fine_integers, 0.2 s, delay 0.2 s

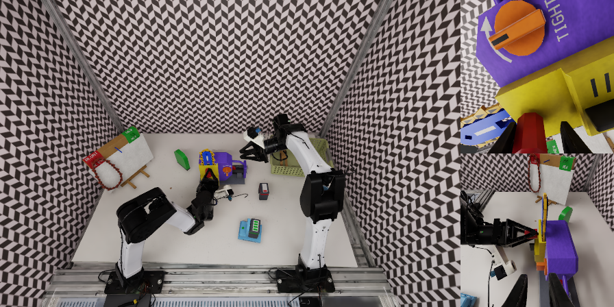R 403 -93 241, -1 91 -41, 100 1 0, 24. L 383 56 130, 100 3 -3, -4 42 -91, 43. Camera -111 -40 878, 63 0 -78, -1 -100 0
40345,-9269,24068,-15096,-15204,-9669,2361,38283,5641,12963,-9174,13982,-8515,4293

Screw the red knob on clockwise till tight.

40354,-9258,24057,-15099,-15203,-9657,2390,38370,5457,13539,-12902,11614,-12433,4342
